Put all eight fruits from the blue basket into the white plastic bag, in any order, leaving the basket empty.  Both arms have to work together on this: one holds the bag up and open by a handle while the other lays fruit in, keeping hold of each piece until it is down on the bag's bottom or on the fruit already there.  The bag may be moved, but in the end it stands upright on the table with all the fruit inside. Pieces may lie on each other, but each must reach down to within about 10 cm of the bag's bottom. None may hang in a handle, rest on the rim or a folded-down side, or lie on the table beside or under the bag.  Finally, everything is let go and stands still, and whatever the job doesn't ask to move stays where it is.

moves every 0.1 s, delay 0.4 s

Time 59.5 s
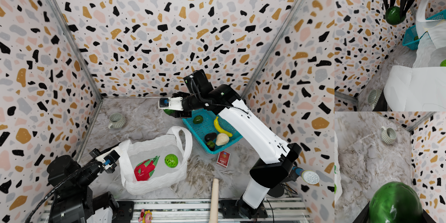C550 R505616351438569538495449586056 L460624315553517583562558448007

R481465458502500509490
R485471458500500507490
R489478457499501505490
R491483458498501503490
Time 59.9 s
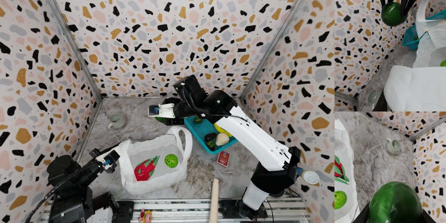C550 R496614339436568535492449585056 L460624315553517583562558448007

R495492460496502500490
R500501463495502498490
R502507466494502496490
R504517470493502494490
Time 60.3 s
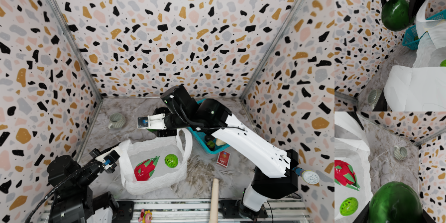C550 R489614326436570532489451586056 L460624315553517583562558448007

R505523473492502492490
R506528476491503491490
R505531482491503490490
R503537486491503489490
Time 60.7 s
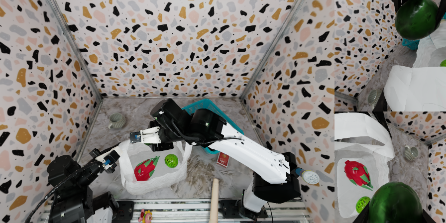C550 R487620315442577527485457589056 L460624315553517583562558448007

R503542489491503488490
R503543493491503488490
R502541496492504489490
R501539498492504490490
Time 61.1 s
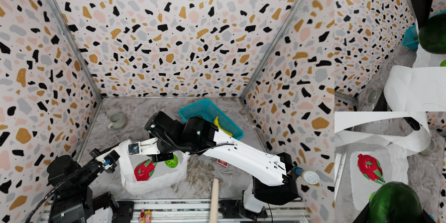C550 R489631310452585522482466592056 L460624315553517583562558448007

R502540501493506490490
R502544502493507490490
R501550502493508488490 L502497499
R501553502493512488490 L502496499
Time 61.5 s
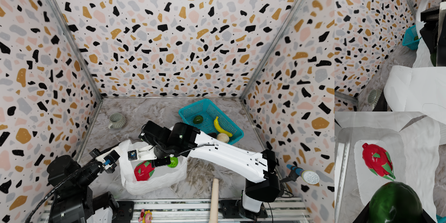C550 R490645310466593517481476595056 L460624315553518583562558448007

R503544503495515490490 L502496499
R504530503498515494490 L501497499
R505529501500519494490 L501497499
R507533500501522493490 L501498499
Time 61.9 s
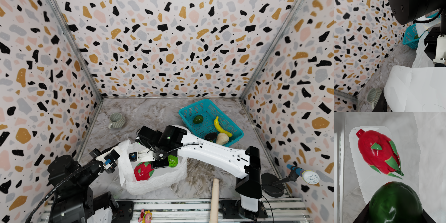C550 R491662311481597512485485598056 L460625315552518583563558448007

R508537498502524493490
R508537496502523494490
R505524496502518496490
R502517497503515498490
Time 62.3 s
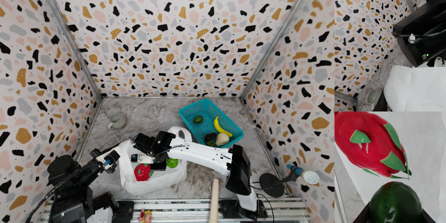C550 R494673313492599514501487599056 L460624315553518583562558447007

R501514498503513499490
R503515497503511499490
R503516496502509499490
R502510496501506499490
